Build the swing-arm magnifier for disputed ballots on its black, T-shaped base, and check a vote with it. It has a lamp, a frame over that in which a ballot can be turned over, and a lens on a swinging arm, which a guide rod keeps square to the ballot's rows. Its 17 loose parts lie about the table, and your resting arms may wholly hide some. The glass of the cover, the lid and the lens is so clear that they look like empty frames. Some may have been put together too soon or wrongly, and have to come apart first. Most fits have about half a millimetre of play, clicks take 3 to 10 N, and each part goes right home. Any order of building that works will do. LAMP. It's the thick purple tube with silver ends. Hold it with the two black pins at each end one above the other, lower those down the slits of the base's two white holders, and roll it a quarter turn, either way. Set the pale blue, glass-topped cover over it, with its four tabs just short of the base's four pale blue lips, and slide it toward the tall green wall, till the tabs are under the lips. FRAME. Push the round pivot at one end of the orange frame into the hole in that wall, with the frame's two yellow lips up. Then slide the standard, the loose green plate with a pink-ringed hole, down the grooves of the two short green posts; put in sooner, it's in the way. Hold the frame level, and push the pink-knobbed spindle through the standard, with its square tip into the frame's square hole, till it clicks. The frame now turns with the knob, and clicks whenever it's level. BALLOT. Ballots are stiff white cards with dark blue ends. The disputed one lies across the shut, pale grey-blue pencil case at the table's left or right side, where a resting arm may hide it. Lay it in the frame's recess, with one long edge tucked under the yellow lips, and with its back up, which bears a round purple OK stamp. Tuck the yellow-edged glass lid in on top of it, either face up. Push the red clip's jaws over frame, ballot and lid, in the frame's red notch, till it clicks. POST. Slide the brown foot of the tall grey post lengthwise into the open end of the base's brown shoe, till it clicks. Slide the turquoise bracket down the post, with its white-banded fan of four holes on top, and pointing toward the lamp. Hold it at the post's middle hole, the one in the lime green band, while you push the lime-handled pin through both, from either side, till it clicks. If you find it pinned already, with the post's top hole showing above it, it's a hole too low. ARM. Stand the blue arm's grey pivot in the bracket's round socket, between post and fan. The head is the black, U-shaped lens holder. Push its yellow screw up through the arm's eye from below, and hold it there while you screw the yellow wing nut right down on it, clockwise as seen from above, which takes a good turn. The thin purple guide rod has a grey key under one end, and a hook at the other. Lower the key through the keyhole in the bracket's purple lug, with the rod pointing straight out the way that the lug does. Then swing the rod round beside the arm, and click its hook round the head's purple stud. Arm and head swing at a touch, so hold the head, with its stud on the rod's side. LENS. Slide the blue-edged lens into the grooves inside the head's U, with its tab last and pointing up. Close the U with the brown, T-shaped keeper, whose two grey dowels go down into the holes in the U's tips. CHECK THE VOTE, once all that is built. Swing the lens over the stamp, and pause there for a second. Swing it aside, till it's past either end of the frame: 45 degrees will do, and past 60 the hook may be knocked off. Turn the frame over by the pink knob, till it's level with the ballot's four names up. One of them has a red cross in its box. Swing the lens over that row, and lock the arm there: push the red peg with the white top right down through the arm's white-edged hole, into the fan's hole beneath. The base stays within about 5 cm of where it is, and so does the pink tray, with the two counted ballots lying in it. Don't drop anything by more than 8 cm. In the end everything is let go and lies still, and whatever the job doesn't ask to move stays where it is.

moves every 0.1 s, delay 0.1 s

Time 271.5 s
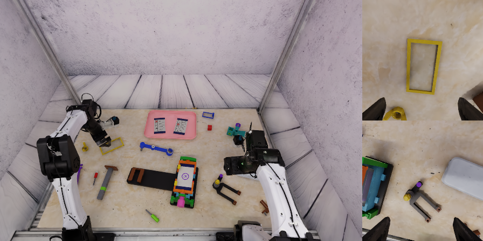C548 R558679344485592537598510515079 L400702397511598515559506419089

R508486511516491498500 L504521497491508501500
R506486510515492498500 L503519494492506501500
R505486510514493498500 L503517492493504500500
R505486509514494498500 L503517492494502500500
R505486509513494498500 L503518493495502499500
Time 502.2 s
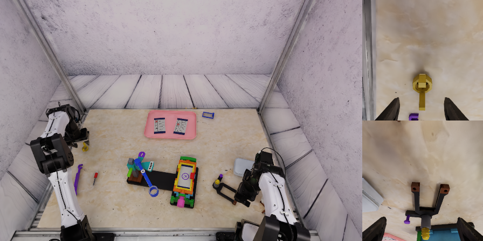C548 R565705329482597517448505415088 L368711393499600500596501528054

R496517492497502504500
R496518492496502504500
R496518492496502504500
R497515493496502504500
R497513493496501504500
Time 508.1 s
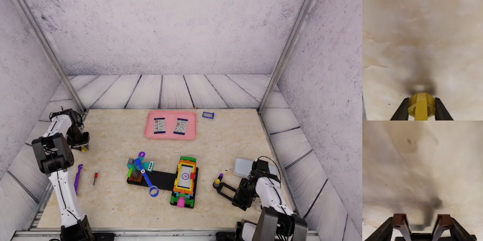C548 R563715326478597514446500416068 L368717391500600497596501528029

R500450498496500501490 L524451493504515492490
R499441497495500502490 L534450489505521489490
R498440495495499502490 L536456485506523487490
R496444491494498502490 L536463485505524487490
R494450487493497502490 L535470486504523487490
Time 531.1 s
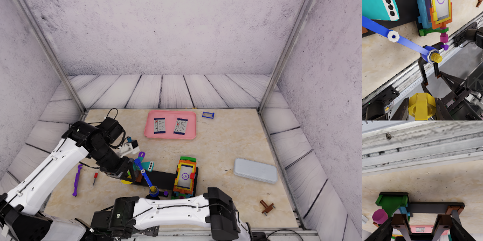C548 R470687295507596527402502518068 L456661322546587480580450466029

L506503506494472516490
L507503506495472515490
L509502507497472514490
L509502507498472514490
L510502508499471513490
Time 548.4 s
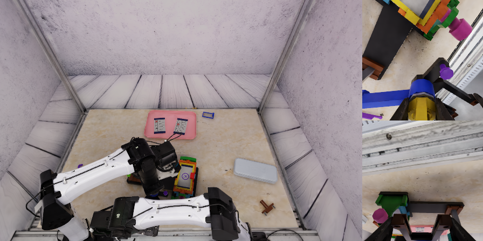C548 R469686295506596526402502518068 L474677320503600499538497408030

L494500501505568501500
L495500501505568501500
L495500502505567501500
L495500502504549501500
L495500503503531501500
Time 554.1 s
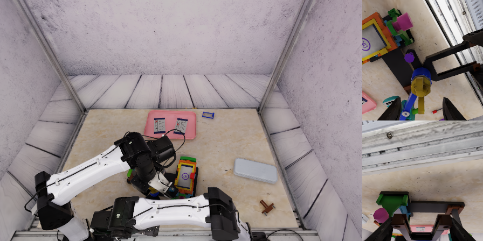C548 R470686296507596527402502518068 L474669319506600499445503417050

hold
hold
hold
R500500500500500500508 L502490502503500494500
L504481502507500488500
L493474508506493489495
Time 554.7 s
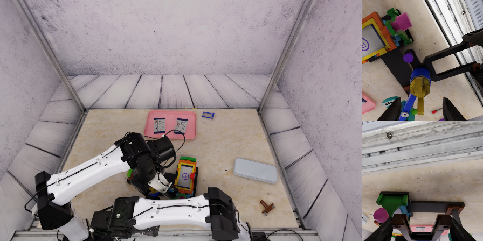C548 R470686296507596527402502518068 L474669319506600499445503417050

L481468513504486492495
R502499500501492502500 L473473522502479495495
R504499500502483505500 L470481527501476497495
R512501499501477503500 L467487526501475497495
R516502499501474501500 L466487524501475497495
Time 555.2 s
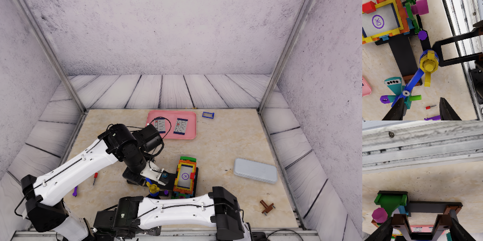C548 R472686295503596527401500511068 L467663326511599503463507407042

R516504500501475500500 L465488521502475497495
R517506502500476499500 L464490519501475497495
R517506502501476498500 L463492516501475498500
R517506503501477497500 L462492515501475498500
R511506501500483497500 L462493512501475498500
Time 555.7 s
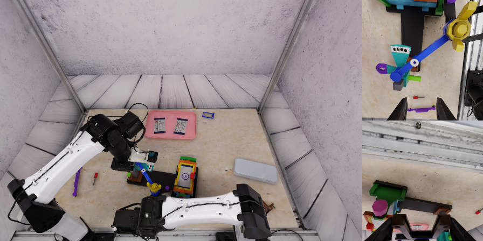C548 R480685296494596528402499482068 L453661336511599507496507400035

R506506501500489497500 L462493511501475498500
R501507500499494497500 L462493509501475498500
R501508500499497497500 L462493507501475498500
R501508500 L463494507502475497500
R501508500 L464495507503475497500
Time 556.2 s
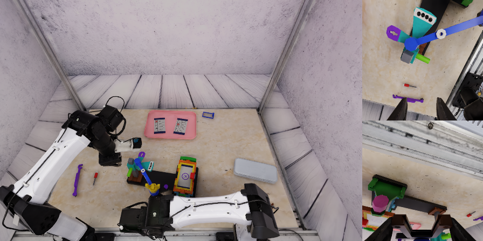C548 R482685296491596528404500471068 L438661342510599509530506405035

R501508500 L465496507504476497500
R500506500 L465497508504476498500
R500505500 L466498509504475498500
R500504500 L466499510505475498500
R500504500 L466501510506475498500
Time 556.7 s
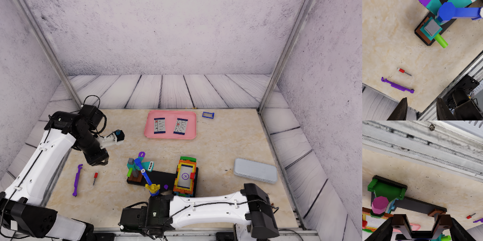C548 R482686296492596527405500470068 L424663344507599510559504419035

R500503500 L466501510506475498500
R500503500 L466503511507475498500
R500502500 L466504512507475499500
L465508513507475499500
L465509514507475499500
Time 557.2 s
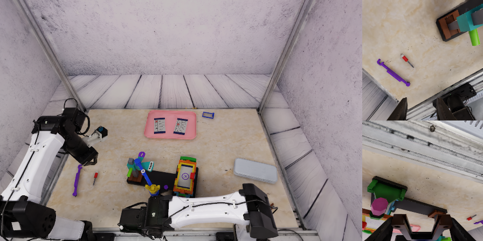C548 R482686296493596527405501470068 L410667345505599512582502443035

L464514515507475500500
L464517517507476500500
L473512516507482501500
L473514517507483501500
L471518519507482502500
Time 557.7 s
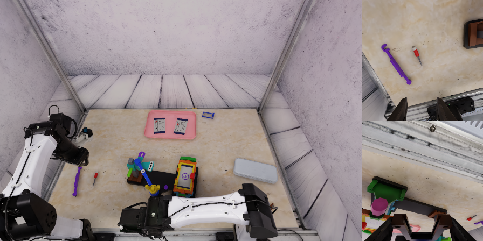C548 R482686296493596527405501470068 L397675347503599514595501470035

L472519517506483502500
L471523518506483502500
L469525519507484503500
L467528518507483503500
L467531514506482503500
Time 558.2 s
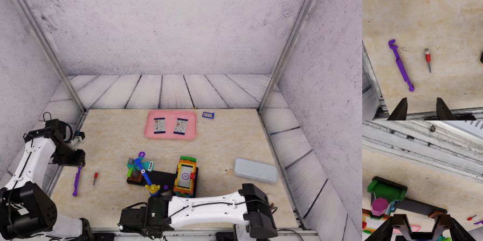C548 R482686296493596527405501470068 L389686350501599515600501491035

L467532511506482503500
L468531508505483503500
L475520509505488504500
L478516508505490504500
L479515506505490504500
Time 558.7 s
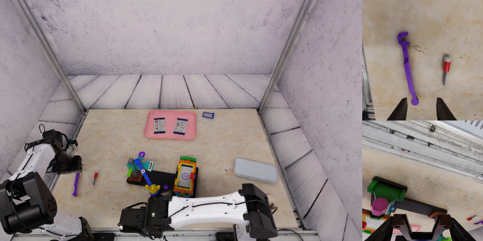C548 R482686296493596527405501470068 L381699349499599514599499510035

L479517502503490504500
L481516502502491503500
L483512503503493504500
L484508504503494504500
L487506504503496504500
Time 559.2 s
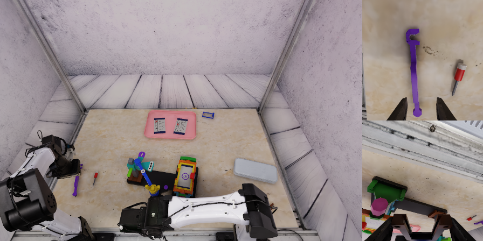C548 R482687296493596527405501470068 L377706348498599514598499520035

L489506505503497504500
L491507505502498503500
L491508505502499503500
L491507505502499503500
L492504505502499503500
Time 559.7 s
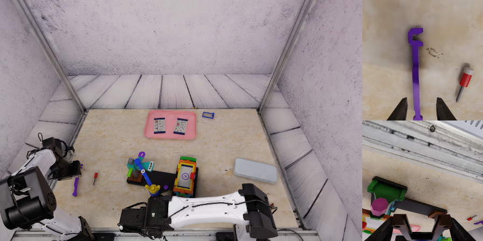C548 R482687296493596527405501470068 L376710348498599514598499522035

L492501505502499503500
L492499505502499503500
L492498505502499503500
L492498504502499503500
L493498504502499503500
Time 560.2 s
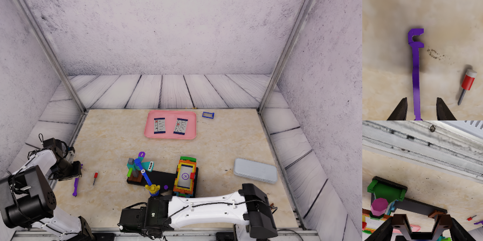C548 R482687296493596527405501470068 L376711348498599515598499522035

L494499503
L496499502
L497499500
L498499499
hold
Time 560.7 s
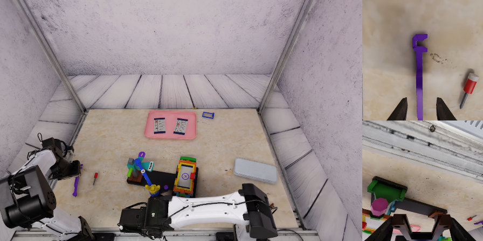C548 R482687296493596527405501470068 L374711349496599516597500523035

hold
hold
hold
R500500500500500500522
R500500500500500500522
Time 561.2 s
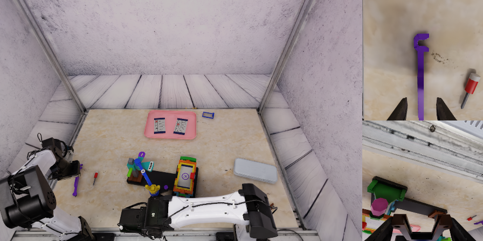C548 R482687296493596527405501470072 L374711349496599516597501523035

R500500500500500500513
hold
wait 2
R501494499 L499507503
R502489498 L498512506502501500500
R502486498 L497517508
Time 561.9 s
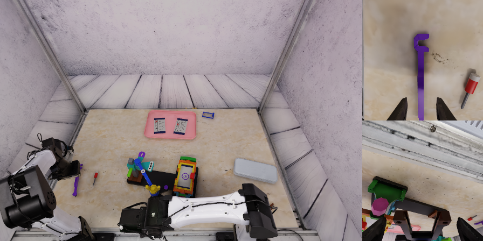C548 R482686296493596527405502470089 L374711350495599516597501523035

R502487498 L498518507
R502488498 L499515505
R502488498 L500512503
R500488498 L502511501500501499500
R500490498 L502510500
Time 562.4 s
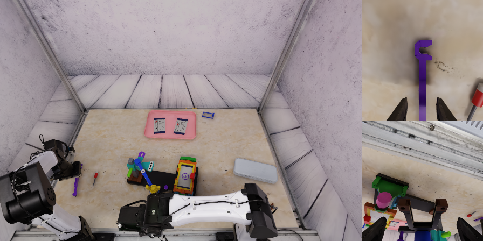C548 R482682296493596527404501471089 L373715351495598518597501523035

R501494498 L502511500
R501498498 L502513500499500499500
R501499498 L502512500
R500499498 L502510500
R499499498 L502507500
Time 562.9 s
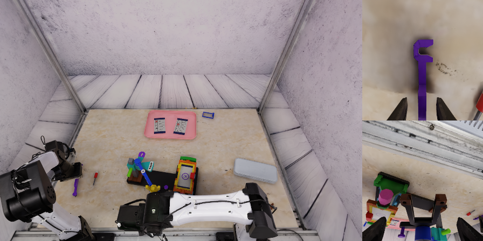C548 R482680296493596527404501471089 L373717351495598517597501523035

R499499498 L502506500
L502506499
L502506499
L502505499
L502503500
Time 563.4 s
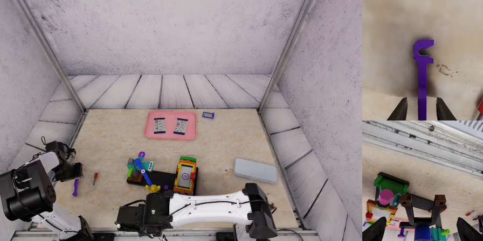C548 R482680296493596527404502471089 L373718351495598517597501523035

hold
hold
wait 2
L501500500500501500494
L500500500500500500494
L500500500500500500488
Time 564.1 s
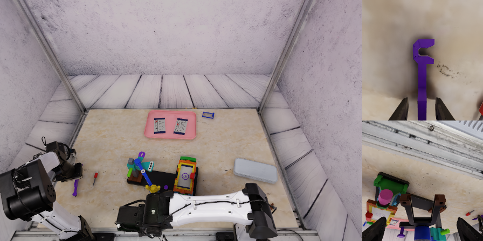C548 R482680296493596527404501471089 L373719351495599517597501523030

L500500500500500500488
L500500500500500500488
L500500500500500500490
L500500500500500500491
L500500500500500500494
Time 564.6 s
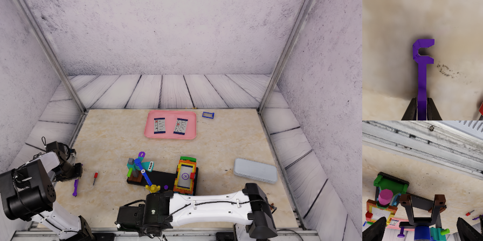C548 R482680296493596527404501471089 L373719351495599517597501523010

L500500500500500500495
L500500500500500500495
L500500500500500500495
L500500500500500500504
hold
hold
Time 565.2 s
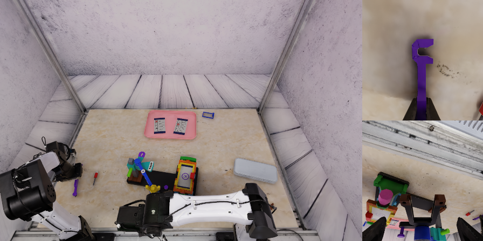C548 R482680296493596527404501471089 L373719351495599517597501523008

hold
R502497501502506500500 L501491500
R504494501503512500500 L502481499
R504493501505519503500 L501476499
R503496502506524505500 L500470501
R504499502507527506500 L504464503501500501500
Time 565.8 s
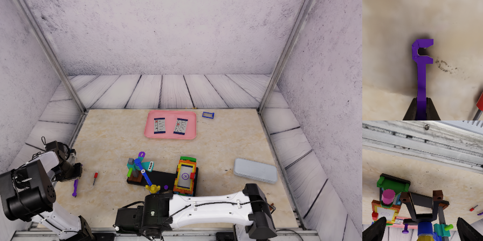C548 R482677295494596529402499481089 L374717350496599515597500523008

R504499503507529507500 L508460505500501501500
R503499503507528507500 L516459511499502500500
R502499503507527507500 L522459516498502500500
R502499504506521506500 L520467512
R502499504505519506500 L522469510497501501500
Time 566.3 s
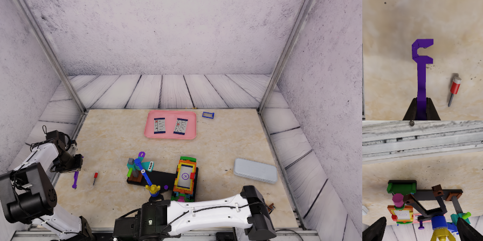C548 R483677294496593536401491511089 L378705356497599516598500520008

R502499504505518506500 L523470508497501501500
R502499503505518506500 L525467510497502501500
R502499502506518506500 L526465511498502501500
R501499502506518507500 L527466509498502501500
R501498502506518507500 L528468506497502501500
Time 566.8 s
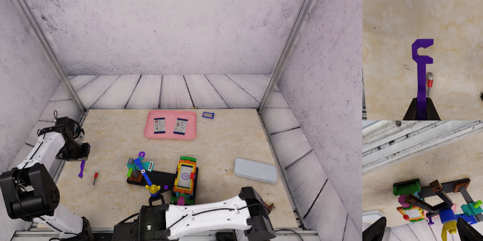C548 R484676294497591541407483531089 L389693363498598517599499515009

R501498503506518508500 L529468504498502502500
R501498503506518508500 L530468503498502502500
R500498503506518508500 L529469503498502502500
R500498503506518508500 L530470503498502502500
R499499503507518509500 L531471503499502502500
